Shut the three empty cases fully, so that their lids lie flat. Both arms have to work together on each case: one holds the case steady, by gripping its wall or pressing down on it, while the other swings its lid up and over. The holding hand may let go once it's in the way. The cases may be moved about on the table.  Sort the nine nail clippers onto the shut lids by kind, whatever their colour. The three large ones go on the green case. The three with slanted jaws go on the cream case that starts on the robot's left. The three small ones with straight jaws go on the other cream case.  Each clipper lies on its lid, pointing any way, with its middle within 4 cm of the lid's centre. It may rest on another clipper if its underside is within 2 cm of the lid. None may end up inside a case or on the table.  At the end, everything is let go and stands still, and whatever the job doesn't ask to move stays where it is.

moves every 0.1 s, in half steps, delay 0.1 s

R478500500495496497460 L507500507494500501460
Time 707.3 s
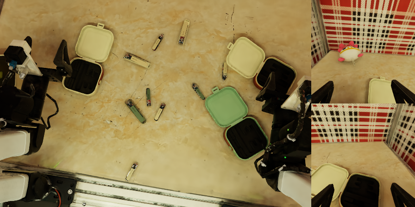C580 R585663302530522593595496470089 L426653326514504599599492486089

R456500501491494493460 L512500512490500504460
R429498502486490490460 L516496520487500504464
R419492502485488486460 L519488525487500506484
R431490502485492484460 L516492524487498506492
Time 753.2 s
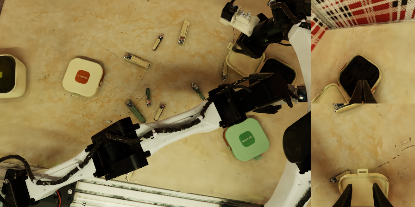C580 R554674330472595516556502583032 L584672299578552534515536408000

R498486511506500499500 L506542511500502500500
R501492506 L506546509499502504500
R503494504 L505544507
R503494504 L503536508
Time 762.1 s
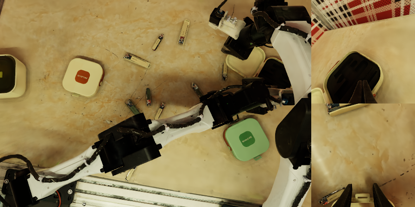C580 R549684333471594517553500585029 L586685301584541535519538410000

R502498500500500500492 L498528500
L498532498
R504486499 L498532498
R506474497 L496532499
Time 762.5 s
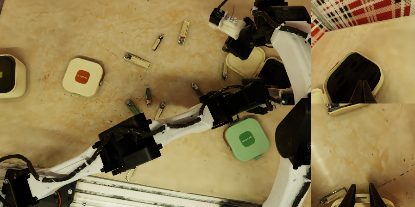C580 R549684333471594517553500585021 L586685301585540535519539410000

R509454494 L496532499
R513432496 L496532499
R522410488502502498500 L494532499497500507500
R532396482 L493532497497500507500
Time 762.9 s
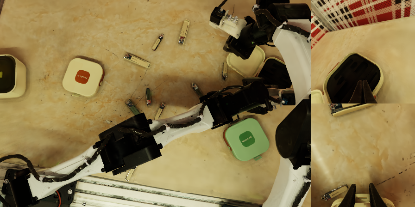C580 R550681332472594516552501585021 L587685301585539535520539410000

R526414483 L493532497497500507500
R537422478499502496500 L493534497497500507500
R544428470 L493532497497500507500
R540438473 L493532497497500507500
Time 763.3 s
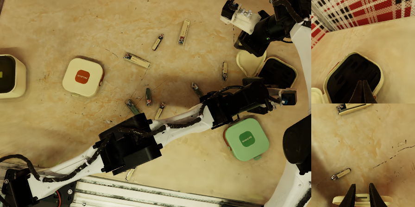C580 R555671330473595516553501585021 L587685301585539536520539410000

R549436465499498494500 L493532497497500507500
R558438462499498494500 L493532497497500507500
R556444462499498494500 L493532497497500507500
R558452462499500494500 L493534497497500507500
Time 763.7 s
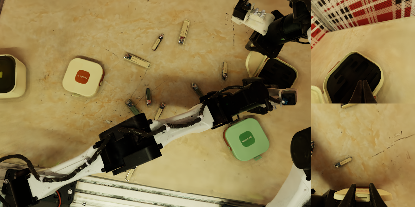C580 R561665326474595516553501585021 L587685301585539536520539410000

R555462464499500494500 L493532497497500507500
R549470465499498492500 L493532497497500507500
R543476468499498492500 L493532497497500507500
R536480474499498492500 L493534495497500507500
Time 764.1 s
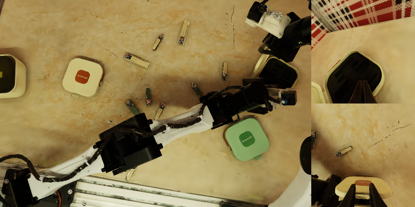C580 R567661322474595516554501584021 L587685301585538536520539410000

R534484476499498492500 L491532497497500507500
R535486478499498492500 L491534497497500507500
R535488478499500492500 L491534495495500509500
R537490478499500492500 L491534497497500507500
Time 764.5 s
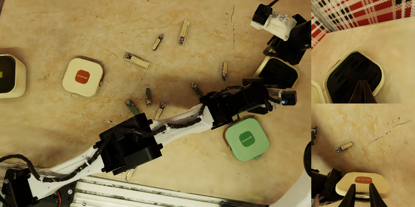C580 R570660320475595515553500585021 L587685301585538536520539410000

R539490477499500492500 L491532497497500507500
R535492480499500492500 L491534497495500509500
R528494485499500492500 L491534497495500509500
R524494488499500492500 L491534497495500509500
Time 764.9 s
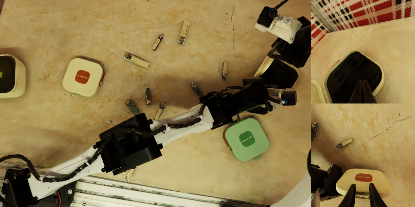C580 R572659319475596515553500585021 L587685301585538536520539410000

R522496488497500492500 L491532497497500507500
R522496488497500492500 L493530497497500507500
R522496488499500492500 L491532497497500507500
R521496490499500492500 L491532497495500509500
R517496491499500494500 L491534497495500509500
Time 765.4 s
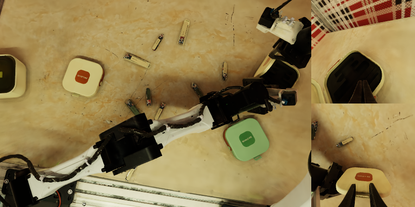C580 R573659318475596515553500585021 L587685301585538536520539410000

R511496496 L491534497495500509500
R506496499 L491532497497500507500
L493530497497500507500
R499498504 L491532497497500507500
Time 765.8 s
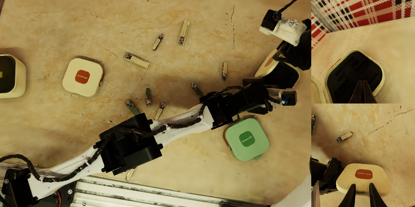C580 R575659317478597514553500585021 L587685301585538536520539410000

R499498504 L491534497495500509500
R497498505 L491534497495500509500
R497498505 L491534497495500509500
R499498504 L491532497497500507500
R496498503 L491530497497500507500
R496498503 L491532497497500507500
R496498503 L491534497495500509500
L491532497495500509500
L491532497495500509500
L491532497497500507500
L493530497497500507500
L491530497497500507500
L491532497495500509500
L491534497495500509500
R498494502500500500512 L494502499498500502500
R496492503500500500512 L498470500500500498500
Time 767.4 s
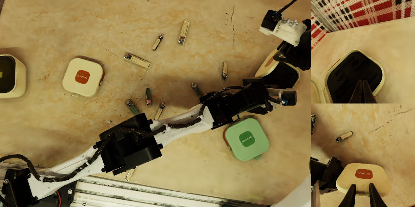C580 R575659317478597514553499585023 L587685301585538536520539410000

R496492503500500500508 L500442502501500494500
R495502495 L500442500
R491506497494500503500 L502414502503500491500
R484504503494500503500 L504384501506500485500
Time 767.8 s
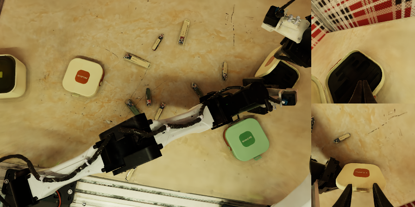C580 R575656318479596517553497585032 L587685301585538536520539410000

R481502505 L507360503507500481500
R473520509492500501500 L504342501508500478500
R474534502488500502500 L507344503510500476500
R482540499488500502500 L511344506509500472500
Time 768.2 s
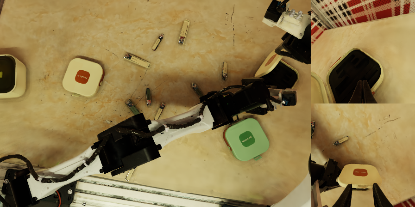C580 R574652320479596520553494585032 L585685300583543535518538409000

R491542497488500502500 L517344507511500470500
R497542496488502502500 L520344509513500467500
R497542496488500502500 L520342509513500467500
R497542496488500502500 L520344509513500467500
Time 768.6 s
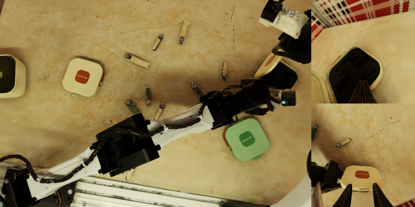C580 R572652319479596519553495585032 L584685300583545535518538409000

R497540496488500502500 L520344509513500467500
R497536496490500502500 L518352509513500467500
R489532504494500501500 L513356506511500470500
R487528508498504500500 L500388500508500478500
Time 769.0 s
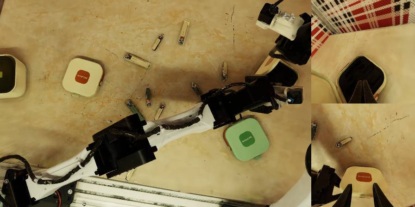C580 R572657319478596514553500585032 L586673301585538536520539410000

R491532516502506500500 L485432494504500489500
R502532510502508500500 L470472489
R513528506504508499500 L461492486498500502500
R535514494504506497500 L452492482
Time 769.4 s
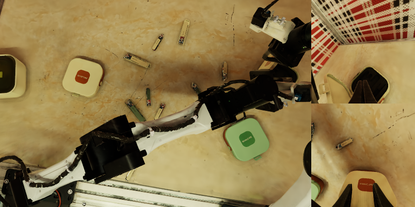C580 R570663319478597512555502583032 L583661300587533536522540411000

R550498481506502497500 L448478478500500500500
R570488470507502495500 L446468479
R582484460507500493500 L446460479503500493500
R564470471511498492500 L463470486503500491500
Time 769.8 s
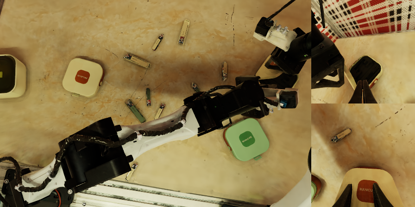C580 R577670315478597508558506581032 L573661295586538536520539410000

R557474476512494490500 L465478488503500493500
R554486474512494490500 L463486486503500493500
R556508470509494490500 L459494485
R558520472508494488500 L465490488503500495500
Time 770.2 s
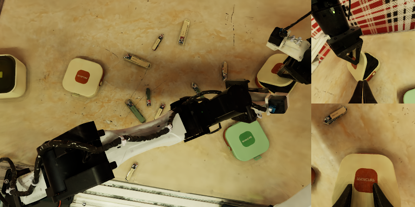C580 R585672309479597509558505581032 L566659292586537535520539410000

R548508486510496488500 L483484495505500491500
R536506496510494488500 L494486501503500493500
R529500503512494490500 L501492504503500493500
R527504502512496490500 L501498504
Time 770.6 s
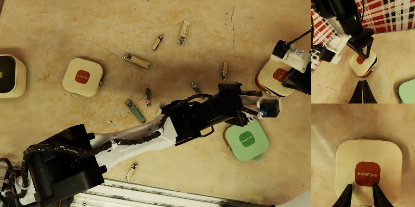C580 R591680305482598507558505581032 L562657291586536535521539410000

R524504500511496492500 L501498504
R523498502509498492500
R522492508511498492500
R517494507509498492500
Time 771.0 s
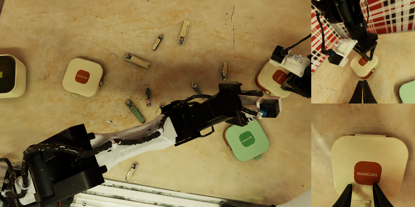C580 R592684304483598507557504582032 L563656291587534536521540411000

R517498503507498495500
R516504499505498495500 L500504500
R516506499503498495500 L500506500
R516508499503498495500 L500506500
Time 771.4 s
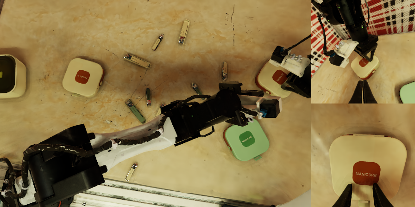C580 R592684304484598508557502582032 L563656291587533536522540411000

R516510499503498495500 L500506500
R516510499503500495500 L500506500
R516510499 L500506500
R516510499 L498506500
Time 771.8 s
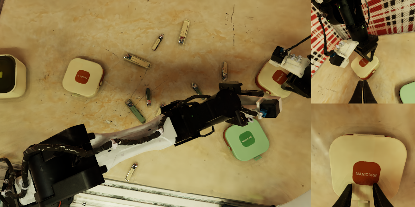C580 R592684304484598509556502583032 L563656291587533536522540411000

R516510499 L500506500
R516510499 L500506500
R516508499 L500504500
R516508499 L500504500
R516510499 L500504500
R516510499 L500504500
R516510499 L500504500
R516508499 L500504500
R516510499 L500504500
R516510499 L500504500
R516510499 L500504500
R516510499 L500504500
R516510499
R516510499 L500504500
R516510499 L500504500
R516510499
R516510499
R516510499
R516510499
R516510499
R516508499
R516510499
R516490499501500496507 L478504502497498505500
R516470499501500496507 L456504505493496505500
R499456496 L430500508490496510500
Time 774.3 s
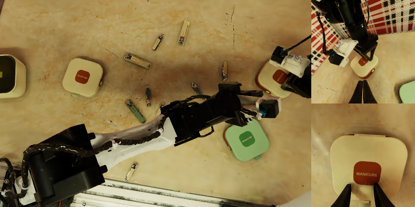C580 R592684304484598509556502583036 L562658290587535536521540411000

R483444497503502493500 L413476515487494506500
R473438495503502493500 L422446517490494500500
R454436494503504493500 L423440513487492498500
R439442490503504495500 L420454508486494500500
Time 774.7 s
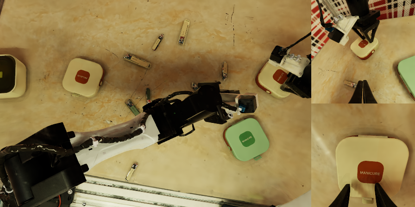C580 R590682304486599508557502582038 L549661293582544536521536409000

R430456483501506496500 L409474503481494507500
R450466482501506496500 L432480504485496505500
R453470486501508496500 L432480504485494505500
R452468490505510495500 L427482500483494507500
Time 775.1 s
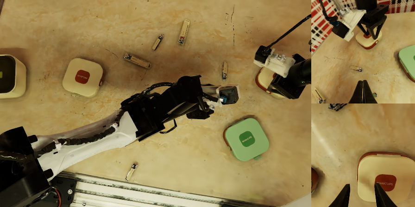C580 R580679302486599506557503582038 L537659294579550537523531408000

R439468490505510495500 L409484501479492510500
R451466496507506495500 L430478504485492507500
R451466500509508494500 L429478502485492507500
R451470496507510495500 L425486499481492509500
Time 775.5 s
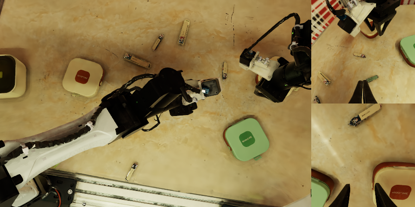C580 R570679299487599504559504581038 L525658296574557536526525407000

R442472492507510495500 L406494498478490512500
R453470498507508495500 L425488501483492509500
R451470498507508495500 L426488496483492509500
R451470500507510495500 L422492495482492511500
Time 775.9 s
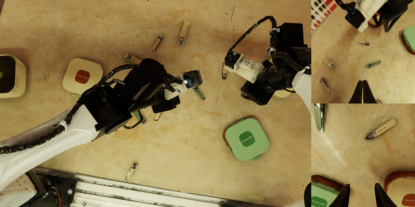C580 R560679297489599502561505579038 L513657298568564536530520407000

R440470496507510495500 L406494496478488514500
R453470498510508496500 L424492497484490511500
R453470496510510496500 L426494492484492511500
R451470498510510496500 L421498491480492514500
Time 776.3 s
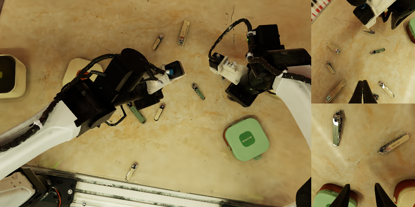C580 R551679295491600501562505578038 L502657299562570535535515407000

R441470498508510497500 L406498494478488516500
R451470500508508499500 L424492495484490513500
R449470501508510499500 L427486490486492513500
R448470503510512496500 L426484492486492513500
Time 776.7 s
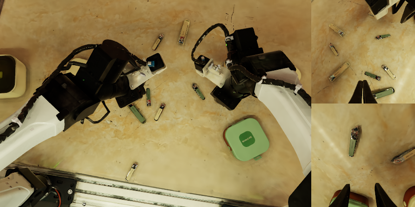C580 R541679293493600500564504577038 L489659300553578532541509409000

R438470503510512496500 L411480499486488513500
R448470505510508498500 L433474501491492508500
R449470509508510499500 L435472497491492510500
R446474507506510497500 L431474498491492510500
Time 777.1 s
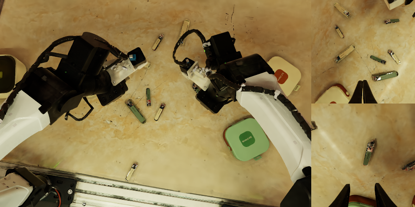C580 R532678291494600501566503575038 L477660301544585529547506412000

R436478505506510497500 L415476500490488512500
R447486501504508497500 L433474499493490509500
R451490496501508496500 L434476495492492512500
R449486499501510496500 L429476498492492512500
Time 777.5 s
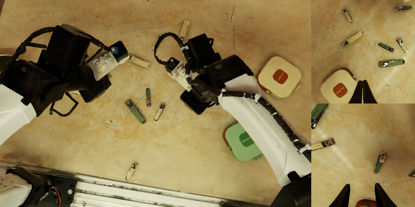C580 R522677290495600502568502573038 L465660302537589527552504415000

R437484501501512496500 L411476503491488516500
R449484501502508498500 L429478500494490511500
R449486497502508498500 L430480496494492513500
R451486496501510496500 L424484495494490515500
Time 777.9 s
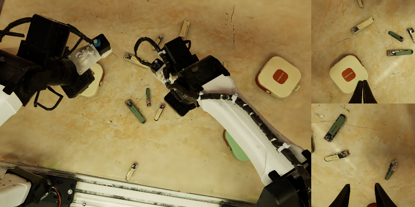C580 R513677289496600502570501572038 L454659303529592524558503419000

R437486497501510496500 L407480502493486517500
R449486499502508498500 L429480500496490513500
R449488497502508498500 L429480498496492513500
R450488494501508496500 L424486497494492515500
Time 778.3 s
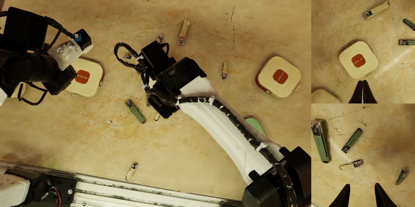C580 R503677287498600501572501570038 L442658305521595523564504423000

R437488497501508496500 L409486501493488517500
R448488495502506498500 L429486500494492513500
R450490494502506498500 L433494499494494513500
R461490495499508496500 L437500497492494512500
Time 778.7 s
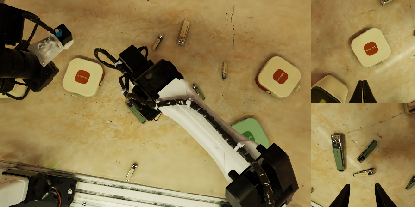C580 R494677286499600501573501568038 L430657306514596522568507427000

R455490500502508498500 L433500497492494512500
R459492497502506498500 L439498498494494511500
R475490494 L457494497495498509500
R482492499 L467498497497498507500
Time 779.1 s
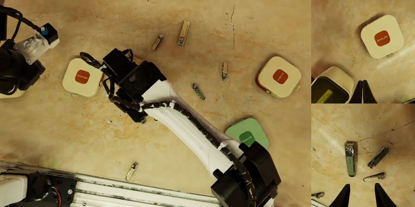C580 R487678285499600500575501566038 L420659306508598520571509430000

R484494503 L473502498497498507500
R483494505 L473504498497498505500
R482496503 L477506498497498505500
R482494503 L477506498
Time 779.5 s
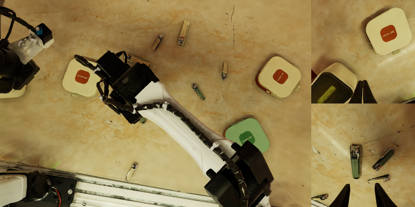C580 R484679284500600499576501565038 L417659307505598519572510431000

R485494505504502497500 L479508497499498504500
R483494507 L479510497
R487492506 L483512495497498505500
R493492505 L487510494
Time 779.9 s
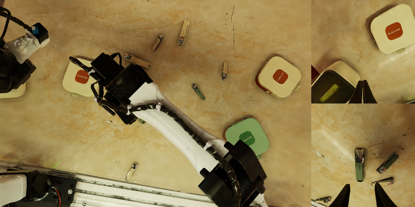C580 R482680284500600499576501565038 L414660307504598520572511432000

R497488505 L493508493
R499488506 L495506493
R499488508 L494506491
R499488508 L494504491
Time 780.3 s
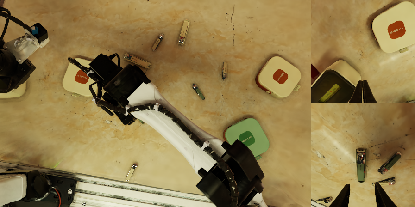C580 R481680283501600499577500564038 L413660308503598520572512432000

R497490507 L497504492
R499492504 L497502494
L499502494
L499502494
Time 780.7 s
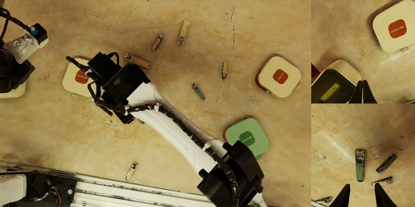C580 R481678284501600501577499564038 L413661307502598519572512432000

L501502494
L501502494
L501502496
hold
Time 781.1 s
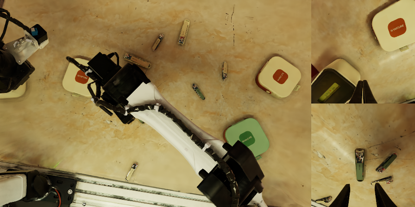C580 R481678284501600500577499564038 L413661307502598518572511432000

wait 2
R498518498500502502500
R495536495
R497536494
R497540494498504500500
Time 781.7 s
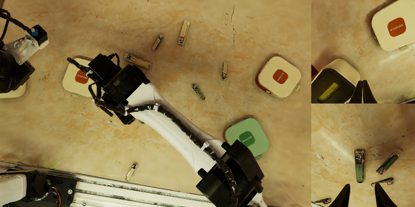C580 R482680284502600500577499564038 L413661306502598518572511432000

R494536499
R497542496500506502500
R499544494
R497536494
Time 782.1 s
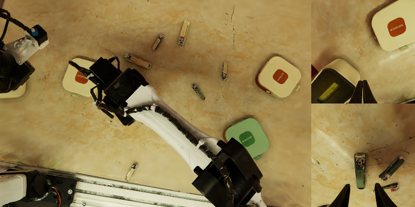C580 R481685283502600500578498563038 L413661306502598518572511432000

R494528499
R496526499
R500530498
R503534495
